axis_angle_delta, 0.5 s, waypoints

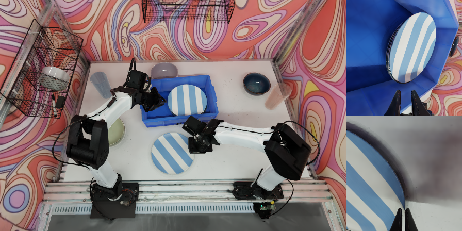R 173 -45 30, 2 18 -98, 4 -98 -18, 3. L 377 99 126, 29 -63 -72, 31 -66 69, 16. Camera -113 47 896, 48 1 -88, -1 -100 -1

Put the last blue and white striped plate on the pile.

right position: -0.1 -0.1 -0.1; rotation: -0.48 -0.43 -0.77 0.3; gripper: 0.2
left position: -8.6 3.2 2.6; rotation: 0.08 0.05 -1.00 10.6; gripper: 1.6
